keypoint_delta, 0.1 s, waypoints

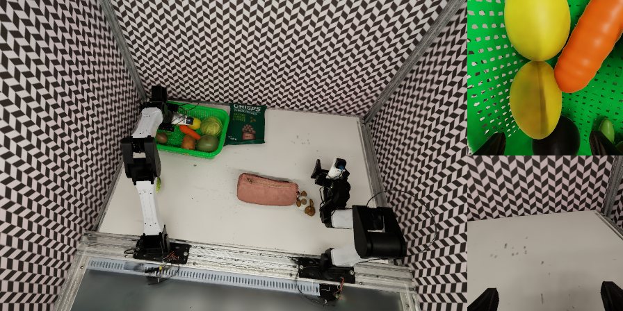R 402 861 471, 18 17 97, 98 2 -19, 82. L -261 893 716, 9 86 50, -17 51 -84, 70. Camera 978, 2 86 51, 100 -2 0

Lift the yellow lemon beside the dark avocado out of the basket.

R500500500504499499496499501 L505523523500503499500497506
